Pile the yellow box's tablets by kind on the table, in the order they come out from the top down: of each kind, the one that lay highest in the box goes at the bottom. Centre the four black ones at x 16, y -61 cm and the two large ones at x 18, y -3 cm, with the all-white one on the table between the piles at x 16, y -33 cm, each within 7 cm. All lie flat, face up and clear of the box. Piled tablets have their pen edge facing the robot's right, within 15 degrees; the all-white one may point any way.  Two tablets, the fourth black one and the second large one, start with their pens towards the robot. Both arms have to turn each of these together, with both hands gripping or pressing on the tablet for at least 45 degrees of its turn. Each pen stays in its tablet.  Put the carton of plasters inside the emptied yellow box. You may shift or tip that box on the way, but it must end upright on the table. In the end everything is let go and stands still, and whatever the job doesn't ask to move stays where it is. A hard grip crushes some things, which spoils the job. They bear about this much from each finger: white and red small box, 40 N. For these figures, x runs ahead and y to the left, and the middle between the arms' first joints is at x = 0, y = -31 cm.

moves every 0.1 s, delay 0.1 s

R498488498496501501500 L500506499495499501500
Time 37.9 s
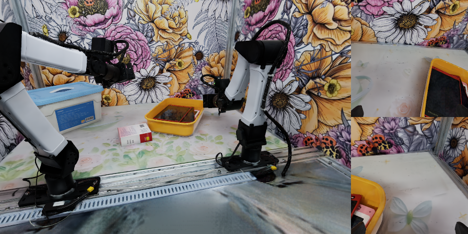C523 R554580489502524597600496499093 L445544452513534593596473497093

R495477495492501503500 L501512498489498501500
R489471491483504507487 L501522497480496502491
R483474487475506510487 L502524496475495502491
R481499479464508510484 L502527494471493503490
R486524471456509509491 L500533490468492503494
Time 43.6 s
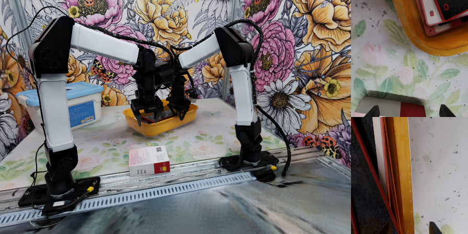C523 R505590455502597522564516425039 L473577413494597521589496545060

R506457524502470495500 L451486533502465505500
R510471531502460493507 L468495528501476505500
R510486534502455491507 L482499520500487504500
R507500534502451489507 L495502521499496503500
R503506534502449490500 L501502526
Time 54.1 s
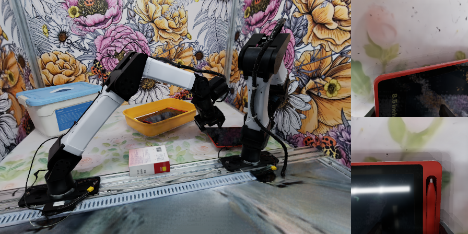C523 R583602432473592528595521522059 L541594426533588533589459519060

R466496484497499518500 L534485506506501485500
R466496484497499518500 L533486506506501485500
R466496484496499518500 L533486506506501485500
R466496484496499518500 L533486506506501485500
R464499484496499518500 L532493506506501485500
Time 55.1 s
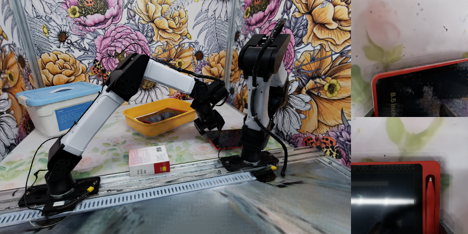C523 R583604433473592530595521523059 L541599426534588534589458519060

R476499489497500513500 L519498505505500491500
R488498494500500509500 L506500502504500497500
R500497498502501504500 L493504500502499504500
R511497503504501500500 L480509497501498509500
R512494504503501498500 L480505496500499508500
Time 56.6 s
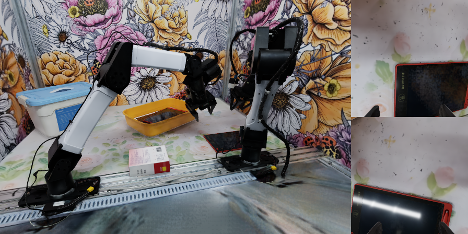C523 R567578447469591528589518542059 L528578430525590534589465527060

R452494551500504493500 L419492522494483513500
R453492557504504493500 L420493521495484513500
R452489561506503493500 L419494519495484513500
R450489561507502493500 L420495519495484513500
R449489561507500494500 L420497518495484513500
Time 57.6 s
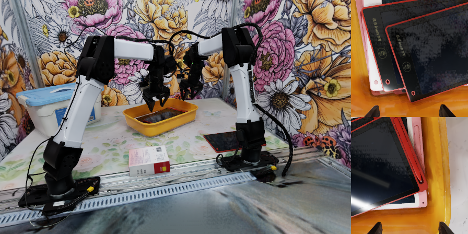C523 R514578486476595519581509559059 L478576451494597524574488566060

R473494531501499493500 L444497509495491512500
R494495513500501494500 L462503501494495511500
R506494505500503495500 L477507496494498509500
R512495500500503496500 L484508494494500508500
R510493504502503497500 L486507494495500507500
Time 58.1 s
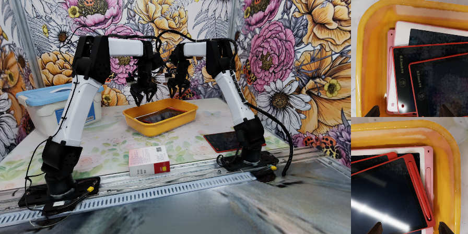C523 R503579495478596517578506563059 L465572455487597522567492573060

R508492506503503498500 L488507494495500507500
R508492507503503498500 L488507494495500507500
R507493507503503499500 L490506496496500506500
R504495505502502499500 L492503497498500504500
R503498503 L494500499
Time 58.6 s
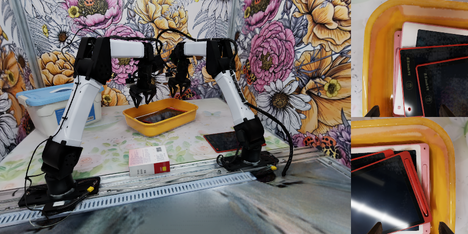C523 R504577495481596518579504562059 L463574454483597519568498573060

R502498502 L497498500
L498499500
L498499500
hold
hold
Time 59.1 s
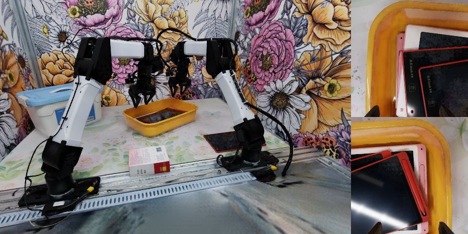C523 R504577496481596519579503561059 L462574454481596518568499573060

hold
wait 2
R497511504501498503500 L517509499504495497500
R494522507502497505500 L534518500508490494500
R491532510502495507500 L548525502513485490500
R487529513504493509500 L560525505517483488500
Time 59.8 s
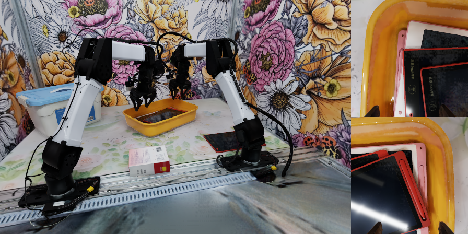C523 R505582496481597518579504561059 L465579453481596518564498576060

R485527513506493509500 L546529509514486489500
R486531510506494508500 L528532513511489492500
R489530505504496506500 L512533512507492495500
R490522505504496505500 L505531511505494497500
R490512507505497505500 L505525510504496498500
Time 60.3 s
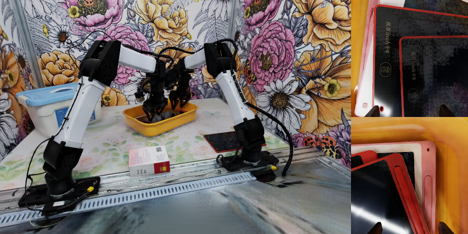C523 R504596498476596518577508563059 L478590452486595527556485582060

R491511506504497504500 L505521509503497498500
R493512502502497503500 L504520508502498499500
R495514501501497503500 L504520507
R496513500501498502500 L503518505
R498512500 L502515504
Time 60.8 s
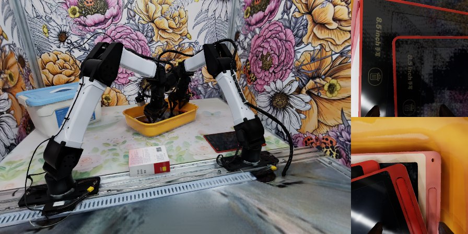C523 R501598499472594520576509564059 L479595454488595530554481582060

R500512498 L501512503
R501512497 L501513503
R501512497 L502513502
R502511497 L501513502
R502511497 L501512501
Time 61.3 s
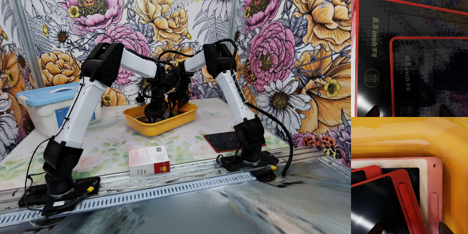C523 R500598500470593521576510564058 L479595455488594531554480582060

R502511497 L501512501
R502511496 L501512501
R502511496498498498500 L502512501
R503511496498498498500 L502512501
R502508490496491500500 L504509505500499499500
R501506484494484502500 L507507509502499498500
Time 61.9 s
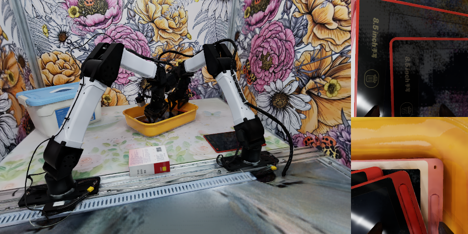C523 R500598500469593521575510565058 L479595455487594531554480582060

R499505475491477503500 L510505514505499496500
R497503468488473505500 L514504519507500494500
R496502466486475505500 L517502522510500492500
R493500464485478506500 L519500523511500490500
R490500462484483507500 L523496527514500488500
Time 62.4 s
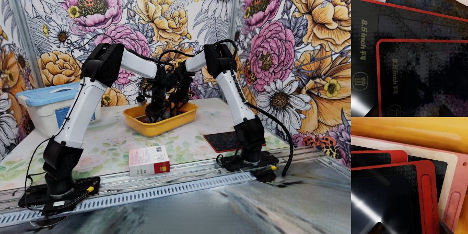C523 R500598495464593509559515579058 L480595457488593535553476582060

R488501457481486508500 L527491532517500486500
R490498460480490507500 L527481533517500486500
R491495462480492507500 L527472533517500486500
R490485462480494507500 L526459532517500485500
R490476463480494507500 L526445531518500485500
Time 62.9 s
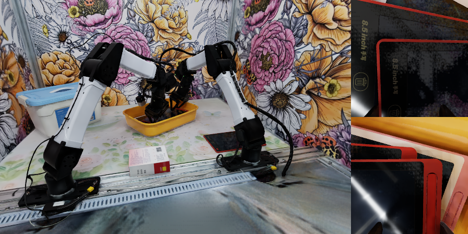C523 R501596495461592503552519583059 L480595457489593536553475581060

R489462463481495507500 L526429530519500485500
R485451464482494508500 L524414528519500485500
R483461461483494508500 L522422525518500486500
R482477457482493508500 L520435522516501487500
R483494453480494507500 L518447519515501487500
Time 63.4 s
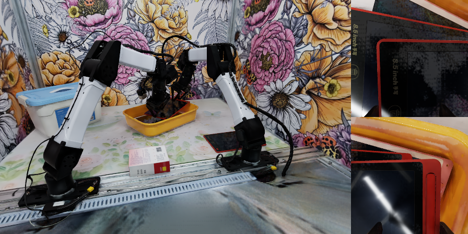C523 R502584497460592503552520583059 L481586460491592539552471581060

R482497456481494507500 L518449521516501487500
R481496459483494507500 L520448523517501486500
R481496460483494507500 L520448524518501486500
R481496461483494507500 L521448524518501486500
R481496461484494507500 L521448524518500486500
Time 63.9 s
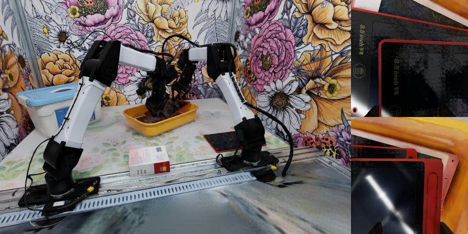C523 R503584495461592500552523582059 L481586459490592537552473581060

R481495462484494507500 L521448525518500486500
R481494462484494508500 L521447525518501486500
R481494462485494508500 L521447525518501486500
R480493462485494508500 L521447525518501486500
R480493462485494508500 L521447525518501486500
R481481461484494509500 L519427516518502485500
R482468460483494511500 L517407508517503485500
R500465450484499511500 L532405500518508484500
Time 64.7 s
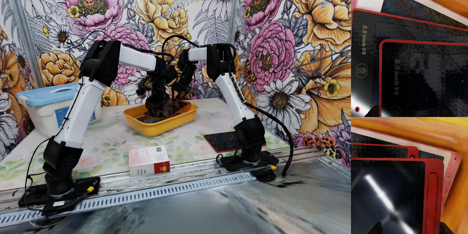C523 R503583495461592498552524582059 L480585458490593536552474581060

R519469441485504510500 L546410493518513483500
R535476431485509509500 L558429486518517484500
R534466437492511512500 L568444484516520484500
R529463445498512513500 L570454485515521484500
R527467449500512513500 L570457486514520483500
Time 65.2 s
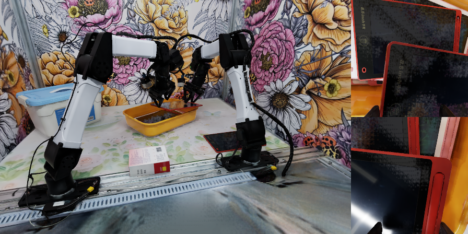C523 R521581479461592493563532571059 L490571450498591541561469573060

R527474450500512513500 L570458486515520481500
R528479450499512512500 L572457486514521480500
R529483449499512512500 L575459485514521480500
R529484450499512511500 L576459484513522480500
R530488450499512511500 L578464484513521480500
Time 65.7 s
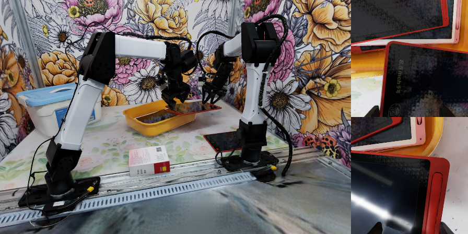C523 R542578463460592505577530556059 L506571440510590542574465557060

R529491450499512511500 L580469485512521480500
R529498449499511510500 L581478485510521481500
R527501448499510510500 L582485485509521482500
R523509449498508510500 L582494485508520483500
R520515449498507510500 L583497484507519483500
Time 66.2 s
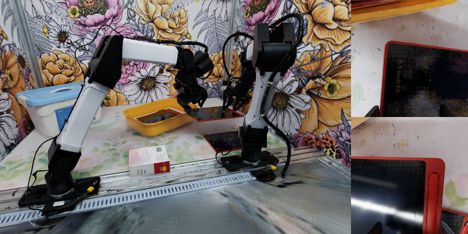C523 R564581448464592517589529535059 L524575432522588541583460540060

R515524452498505510500 L582502483507518482500
R511529455500503510500 L582504484507517481500
R500528466501499510500 L574498488508514479500
R491524476501497510500 L567491493508512478500
R482517486502494510500 L558482498508509477500
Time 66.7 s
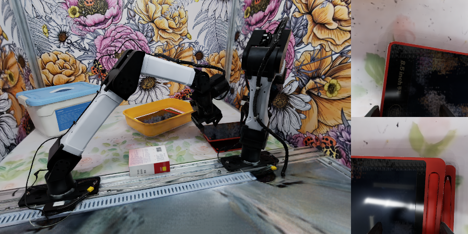C523 R579595433468592522594528520059 L537592425524590536589465528060

R476515488500494512500 L553478501508508476500
R473508488498495513500 L550472500507507477500
R473501488498496513500 L549467500507507477500
R472496488497497513500 L549462500507507478500
R471495486497497514500 L548462499506507478500
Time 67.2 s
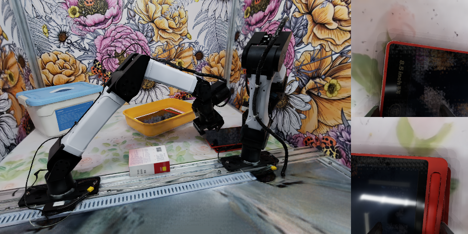C523 R581601434470592524594525524059 L539598425526589537589463527060

R470495485496498515500 L547462498506507479500
R470495485496498515500 L546462498506507479500
R469495484496498515500 L546462498506507479500
R469495485496498515500 L546462498506507479500
R471500487495498515500 L549468493506507479500
R473504489495498515500 L553473489506507479500
R483504494498497510500 L539480487504507485500
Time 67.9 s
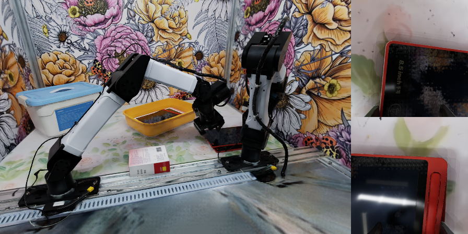C523 R582601434470592525594524524059 L540598425527589538589462526060

R493500498501497504500 L524485486502507490500
R502497502505497499500 L509487487500507495500
R512496508507498495500 L495491487498506500500
R512494508506498496500 L491485490499505500500
R510491506504499497500 L489484491499504500500
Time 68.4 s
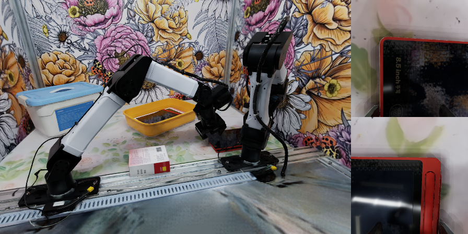C523 R584603435471592526594522526059 L541601422529588537589461523060

R503477506503498499500 L490473492498503500500
R498463507502498499500 L493461494498503500500
R487444512502497499500 L487442498498501500500
R476431515501496499500 L482422504499499499500
R457436521500495500500 L470416512499496499500
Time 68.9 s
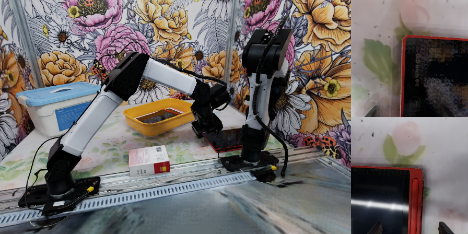C523 R586593440475592529594516529059 L536598421523591534591468525060

R446448524498496501500 L458418516498493500500
R437470528496497501500 L444437518497491502500
R438482532496500500500 L437455518495490504500
R440491539497501498500 L434470517495489506500
R443492546500502497500 L434478515494489506500
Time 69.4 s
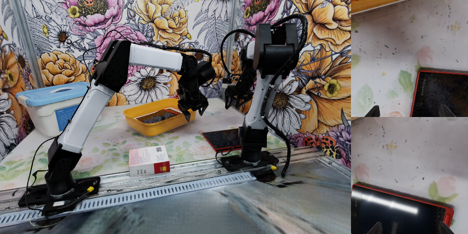C523 R563579452473594522588515544059 L519580432515593534588472538060

R443490551503501497500 L435481515494489506500
R442488554505501497500 L437479515495489506500
R441488554506500497500 L438476517496490505500
R439488553505498498500 L437475516497490505500
R439488551505497498500 L437475516497490506500
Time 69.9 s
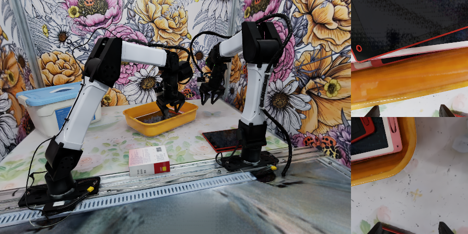C523 R538579471478596518586510551059 L494581442498596527581486556060

R439488549504496498500 L436475517497490507500
R439490545502496497500 L437476517497490507500
R439491542501495496500 L439475520498491507500
R451493532500496496500 L449479516498493506500
R463494521499497497500 L459486511497495506500
